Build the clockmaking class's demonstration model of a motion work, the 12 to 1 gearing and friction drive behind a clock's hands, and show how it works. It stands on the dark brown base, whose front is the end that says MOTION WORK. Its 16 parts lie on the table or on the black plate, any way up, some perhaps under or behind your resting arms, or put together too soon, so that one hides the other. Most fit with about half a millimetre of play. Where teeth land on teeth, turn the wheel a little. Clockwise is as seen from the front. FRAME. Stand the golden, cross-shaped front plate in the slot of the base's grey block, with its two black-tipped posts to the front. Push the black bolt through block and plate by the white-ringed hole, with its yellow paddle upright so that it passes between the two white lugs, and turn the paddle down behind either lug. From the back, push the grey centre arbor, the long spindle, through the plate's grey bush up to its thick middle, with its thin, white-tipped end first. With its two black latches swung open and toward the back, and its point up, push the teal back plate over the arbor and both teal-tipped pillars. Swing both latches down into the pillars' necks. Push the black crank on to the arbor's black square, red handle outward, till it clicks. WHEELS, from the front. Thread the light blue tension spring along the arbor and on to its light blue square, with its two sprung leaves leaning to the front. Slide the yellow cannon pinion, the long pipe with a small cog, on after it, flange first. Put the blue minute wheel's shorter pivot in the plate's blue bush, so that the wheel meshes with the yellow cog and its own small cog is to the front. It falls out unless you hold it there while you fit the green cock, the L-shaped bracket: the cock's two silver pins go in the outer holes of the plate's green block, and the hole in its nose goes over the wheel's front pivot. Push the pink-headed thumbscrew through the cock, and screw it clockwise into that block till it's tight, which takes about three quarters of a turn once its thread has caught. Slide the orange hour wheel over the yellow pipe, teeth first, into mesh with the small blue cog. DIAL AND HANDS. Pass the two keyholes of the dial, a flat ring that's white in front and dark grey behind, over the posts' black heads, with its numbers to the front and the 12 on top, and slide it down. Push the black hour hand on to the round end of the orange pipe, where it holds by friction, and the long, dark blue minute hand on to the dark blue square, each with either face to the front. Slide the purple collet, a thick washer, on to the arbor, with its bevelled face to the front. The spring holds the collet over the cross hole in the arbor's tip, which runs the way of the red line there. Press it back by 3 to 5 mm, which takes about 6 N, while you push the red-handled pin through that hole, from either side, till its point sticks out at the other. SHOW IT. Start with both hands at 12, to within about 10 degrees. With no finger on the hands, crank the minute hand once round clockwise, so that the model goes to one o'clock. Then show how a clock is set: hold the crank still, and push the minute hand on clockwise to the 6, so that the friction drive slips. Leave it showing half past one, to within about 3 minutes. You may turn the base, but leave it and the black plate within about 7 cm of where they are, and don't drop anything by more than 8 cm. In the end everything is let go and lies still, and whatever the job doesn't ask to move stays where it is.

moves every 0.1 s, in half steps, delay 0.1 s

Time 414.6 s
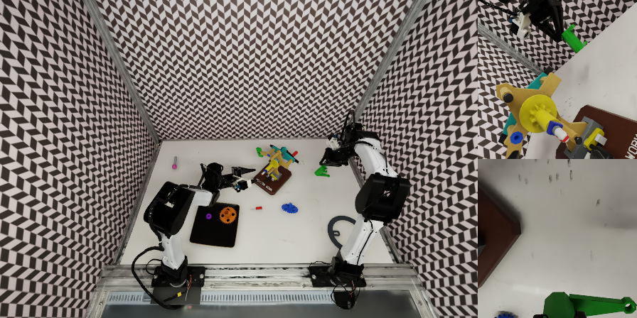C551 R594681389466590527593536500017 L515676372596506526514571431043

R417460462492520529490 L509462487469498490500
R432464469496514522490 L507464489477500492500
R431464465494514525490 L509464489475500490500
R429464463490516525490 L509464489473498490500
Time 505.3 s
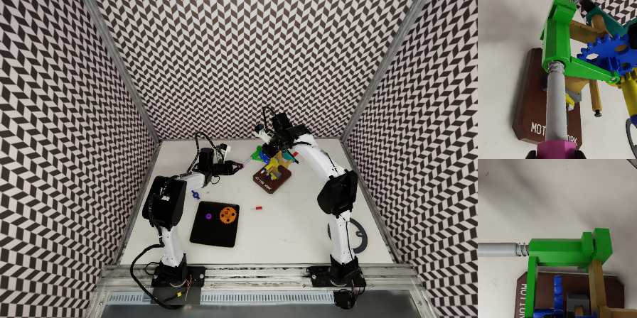C551 R527673404460584537566498575005 L499687390586533539550427454023

hold
L502502498
L506504496500500498490
L506504496
L506506494
L504508494
L504508496
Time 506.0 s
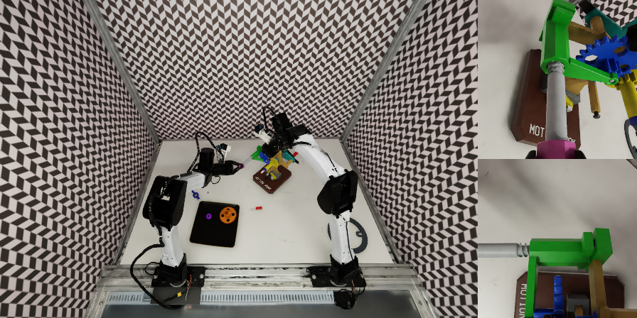C551 R527673404460584537566498575005 L500687390586533539549426454023

L502508496
L502508498
L500508498
L500506500
L498506500
L498506500
L500504500
L500504500
L502504498
L502504498
L504504498
L506504496
L506506496
L506506496
L506506498
L506506498
L504506498
L502506500
L502506502
L502506502
L500504502
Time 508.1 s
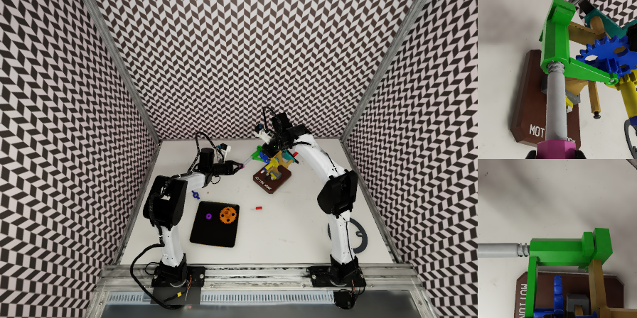C551 R527673404460584537566498575005 L500687390586532539549426454023

L502504504
L502502504
L502502502
L504502502
L506502500
L506502500
L508504499
L508504499
L508504499
L508504499
L508506499
L506506502
L506504502
L506504504
L504504504
L504504504
L504502504
L506502504
L506502504
L508502503
L508502503
L508502503
L508502503
L508502503
L508502503
L508502501
L508502501
L508502503
L508502503
L508502501
L508502501
L508502503
L508502503
L508502503
L506502502
L504502502
L504502500
L502502500
L502502500
L504504498500498500490
L504504498500496500490
L506504498500494500490
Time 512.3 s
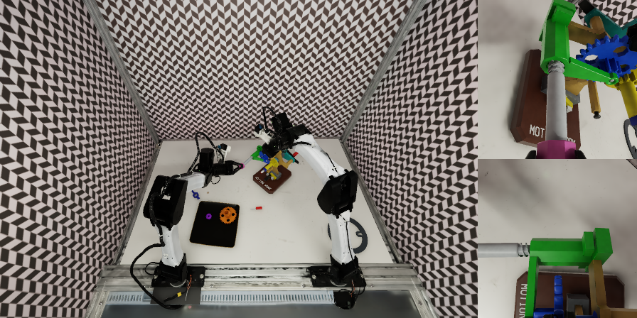C551 R527673404460584537566498575005 L500688390586532539548426454023

L508504495500494500490
L508504495500494500490
L508502495500492500490
L508502493500492500490
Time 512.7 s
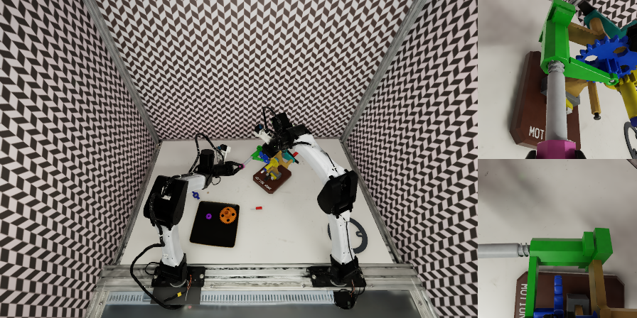C551 R527673404460584537566498575005 L500688390586531540548426454023

L510502493500492502490
L510502493498490502490
L510502493498490502490
L509502491498490502490
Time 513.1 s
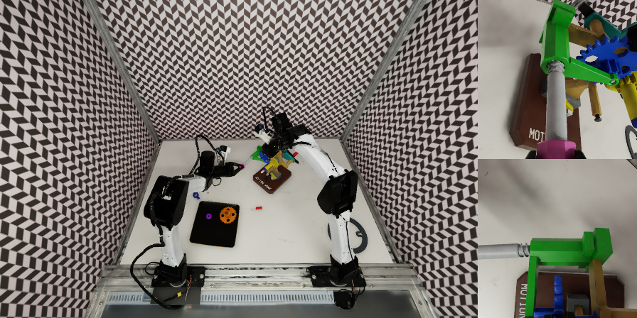C551 R527673404460584537566498575005 L501688390585529543549426454023

L510500493498492502490
L508500495496494502490
L504498498
L498498498
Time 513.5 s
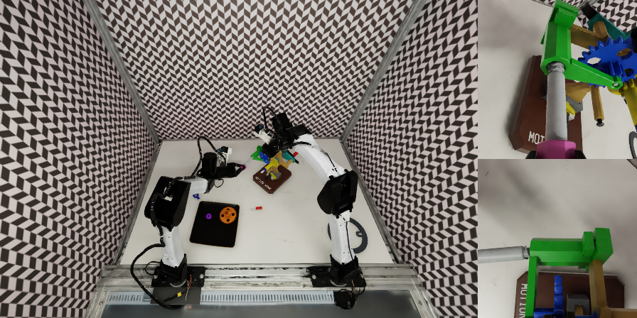C551 R527673404460584537566498575005 L502689390584530546551426455023

L496496498
L496496498
L496496498
L498496498
L498496498
L496496498
L496496498
L498496498
L498498498
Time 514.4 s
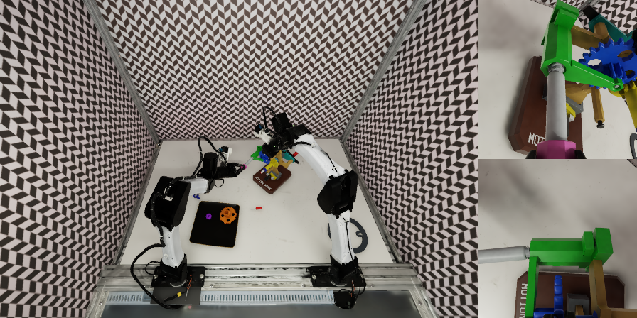C551 R527673404460584537566498575005 L503689390583530546551426456023

L496498498
L496498498
hold
hold
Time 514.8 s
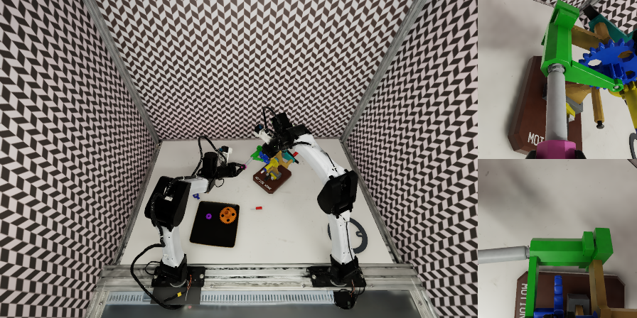C551 R527673404460584537566498575005 L503689390583530546551426456023

hold
hold
hold
hold
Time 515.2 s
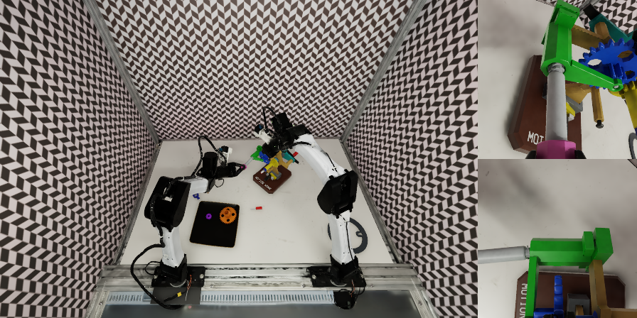C551 R527673404459584537566498575005 L502689390583531546551426457023

L502500498500504500490
L502502498500506500490
L502502500500508500490
L502502502500510500490
L502502504500510502490
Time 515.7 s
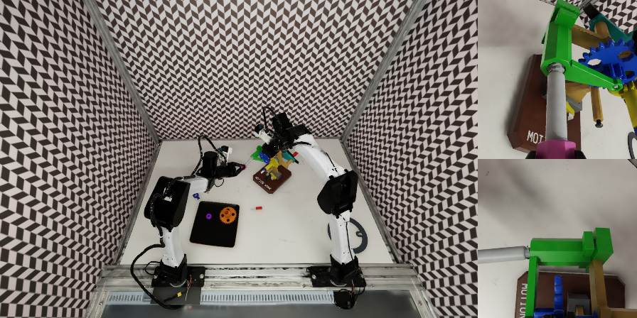C551 R527673404459584537566498575005 L502688390584532545551425457023

L502504504502510502490
L505506508502512502490
L505506510502512500490
L507506514504512500490
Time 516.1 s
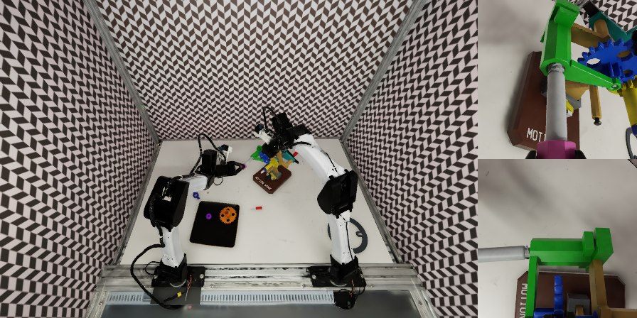C551 R527673404459584537566498575005 L502688390585533542550425457023

L509506513504512502490
L507504518504510502490
L507502518504510502490
L514504523504508500490
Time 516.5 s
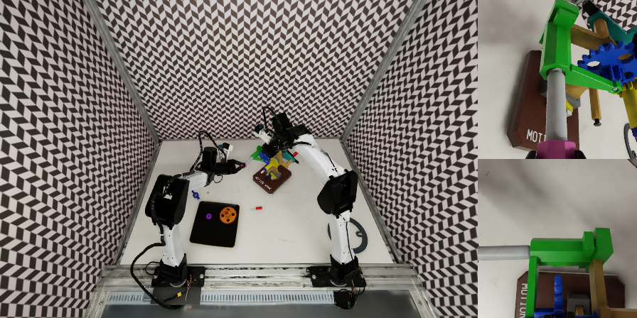C551 R527673404459584537566498575005 L502688392586535538550425457023

L520504527506508500490
L524504532506508500490
L524504534508506499490
L525502536508504501490
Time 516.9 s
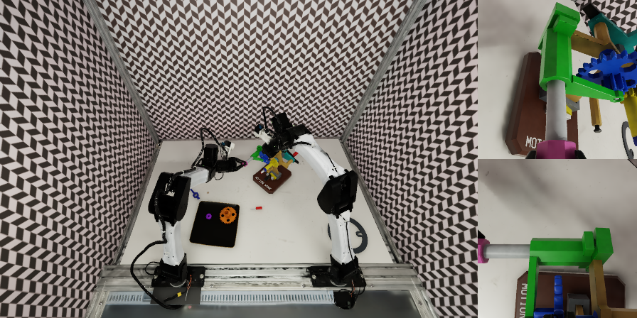C551 R527673404460584537566498575005 L504688395587535535548424456023

L525502536510502501490
L522502534510500501490
L527502536512498501490
L528504534512498501490
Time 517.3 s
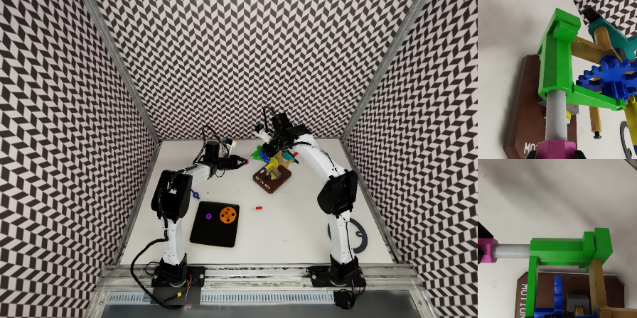C551 R527673404460583538567499574005 L505687397588535533547423456023

L531504536512498501490
R500500496 L535504538512498501490
R502502496 L532502532512498501490
R502502496 L530504528514496501490
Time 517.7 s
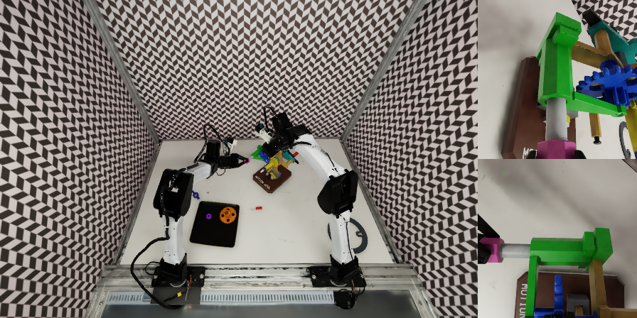C551 R527673404460583538568499574005 L506687398588535532546423456023

R500502496 L528504526514496501490
R500502494 L526504526512496501490
R500502494 L526504524512496501490
R500502496 L526504524512496501490
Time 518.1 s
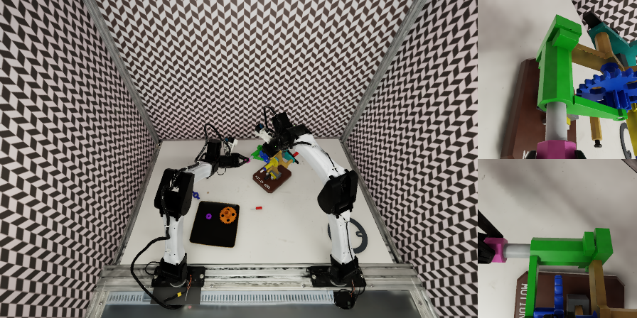C551 R527673404460583538567498574005 L507687399588535532546423456023

R500502496 L524504522512496501490
R500502496 L524504522512496501490
R500502496 L522504521512496501490
L515504517510496499490
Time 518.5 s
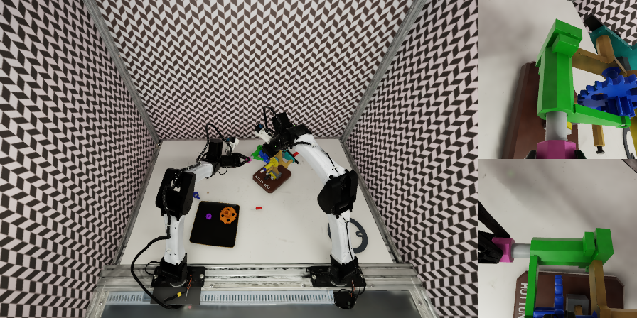C551 R527673404460583538566498575005 L509688401587535534548425454023

L507502514506498500490
L498502504
L496500502
L496500502
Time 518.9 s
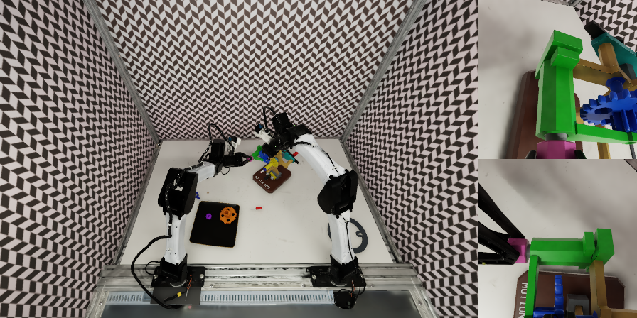C551 R527673404459583537565498576005 L511688402587534536548426453023

L496500502
L496500502
L496500502
L496500502
hold
L498500500500500500517
L500500500500500500517
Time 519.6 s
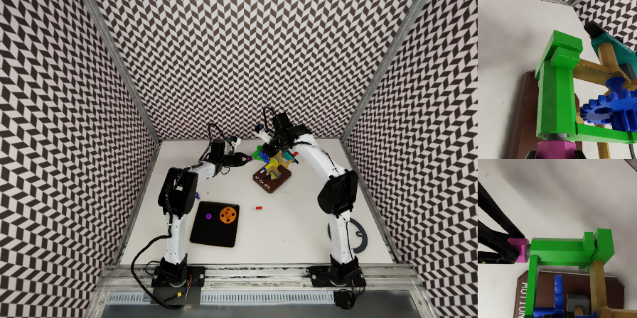C551 R527673404459583537565498576005 L511688402587534535548426453024

L500500500500500500515
L500504496
L498504496
L498504496
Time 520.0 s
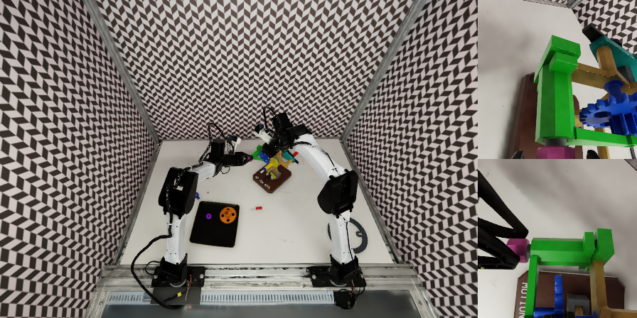C551 R527673404459583537565498576005 L511688403587533536547426452039

L498504496
L500504496
L500504494
L500504496
L500504496
L500504496
L498504496
L498502496
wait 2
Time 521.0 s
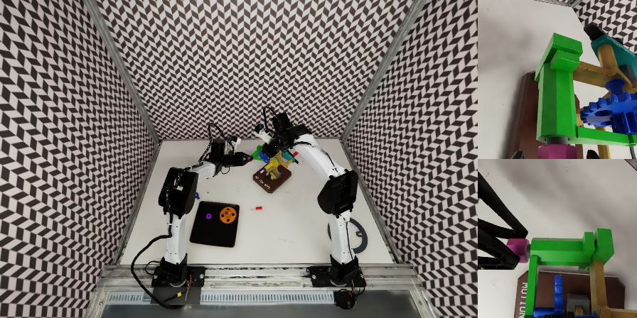C551 R527673404459583537565498576005 L511688402587533535548426452039

R502500502500504500496
R502498502500506500496
R504498504500508500496
R504498506500510500496
R502496506500510500496
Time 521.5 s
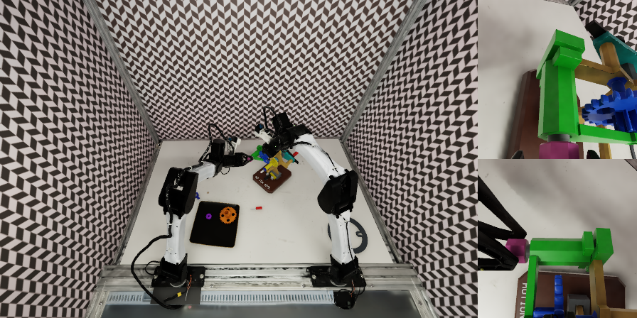C551 R527673404459583538566499575005 L511689402587534535548426453039

R502496506500510500496 L500496500
R502496506500508500496 L500496500
R502496506500506500496 L500496500
R502496506500506500496 L500496500
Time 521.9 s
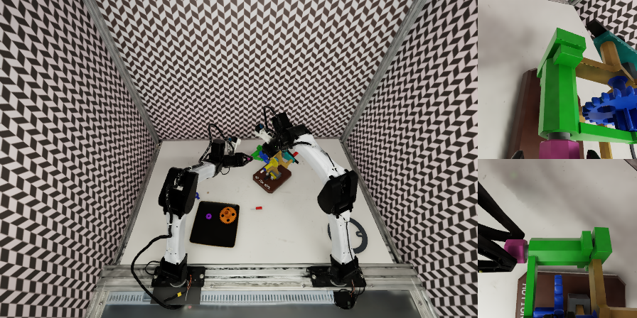C551 R527673404460583538568499574005 L511689402587534535548426453039

R502496506 L500494502
R502496506 L500496502
R500498506 L500496502
R500498506 L502494500
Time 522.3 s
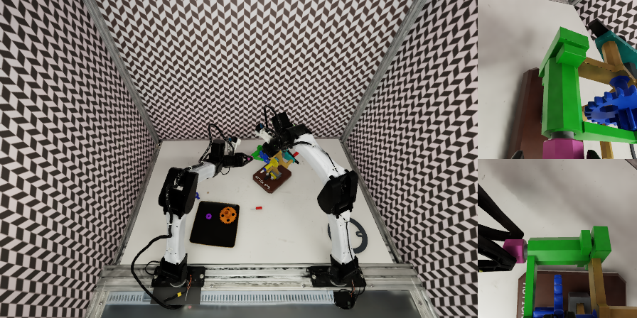C551 R528673404460584538569500572005 L511689402587534535548426453039

R499500508 L502496500
R499500508 L500496502
R498500506 L498496502
R498498504 L500496502
